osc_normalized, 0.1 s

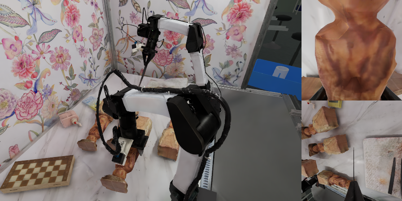R 368 -300 236, 15 46 -88, -11 -87 -47, 2. L 235 213 116, -2 3 -100, 100 6 -2, 77. Camera 11 595 675, 28 -75 -59, -94 -34 -1

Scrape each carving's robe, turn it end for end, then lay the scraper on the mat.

[0.000, 0.000, 0.000, 0.000, 0.000, 0.000, 1.00, -0.001, 0.000, -0.003, 0.007, 0.002, 0.000, 0.24]
